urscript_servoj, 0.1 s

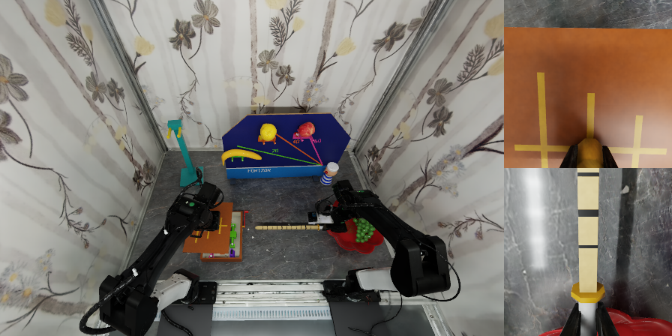R joints 7 80 53 -61 -14 -84, 222 -235 93, 0 25 -97, 100 1 0, 14. L joints -22 65 57 -68 -4 -21, 211 236 159, 26 -1 -97, -3 -100 0, 22. Camera -119 86 912, 63 -2 -78, -1 -100 1
servoj([0.1189, 1.3915, 0.9265, -1.0611, -0.2464, -1.4607]) # right
rq_move(219) # right
servoj([-0.3761, 1.1419, 1.0019, -1.1832, -0.0674, -0.3596]) # left
rq_move(197) # left

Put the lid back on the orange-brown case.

rq_move(255) # right
servoj([-0.5470, 1.0858, 0.9461, -1.2105, -0.1244, -0.5635]) # left
rq_move(255) # left
